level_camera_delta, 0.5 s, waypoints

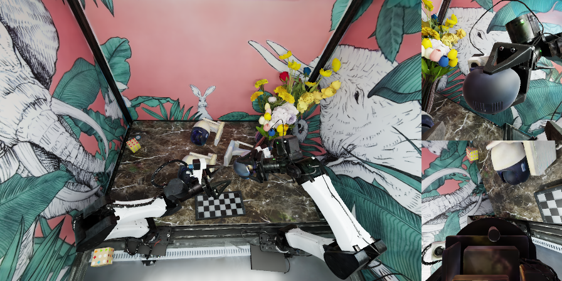R 155 594 333, -82 53 20, 45 83 -34, 69. L 76 608 307, 90 -28 35, 21 -42 -88, 93. Camera 920, 4 79 61, 100 -4 0

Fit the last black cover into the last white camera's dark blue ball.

R496481493503495506459 L496493493502501497501
